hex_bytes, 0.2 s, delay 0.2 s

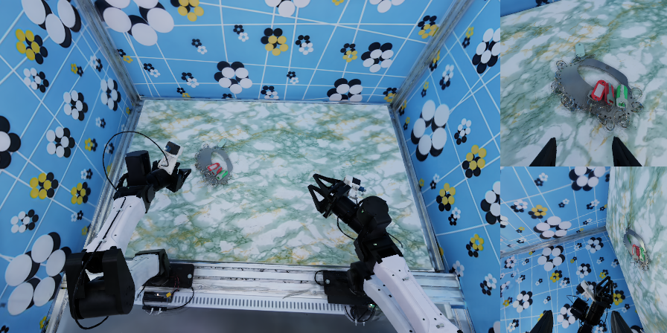R 183 713 351, -64 10 76, -13 96 -23, 46. L -233 788 445, 43 60 68, 85 -2 -53, 45. Camera 918, -1 87 50, 100 1 0

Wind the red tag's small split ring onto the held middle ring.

8008008008008008007FB8037FF7FC800800800810
